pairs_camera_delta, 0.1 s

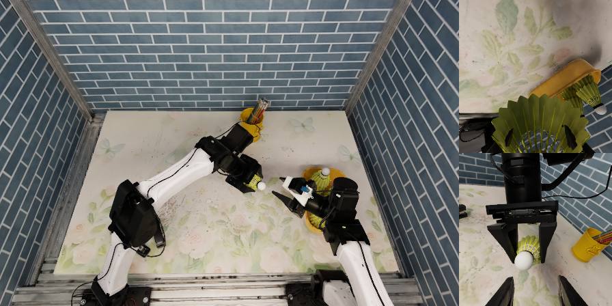R 150 101 800, -77 -34 54, 51 -83 20, 43. L 83 94 874, 59 47 66, 54 -83 11, 47. Camera 926, 1 -57 -82

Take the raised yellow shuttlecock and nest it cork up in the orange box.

R: position x=-11 y=+1 z=+5 rotation rx=+4.9 ry=-2.4 rz=-2.4 grip=-1 | L: position x=+0 y=-5 z=-17 rotation rx=-2.3 ry=-0.4 rz=-5.0 grip=-7
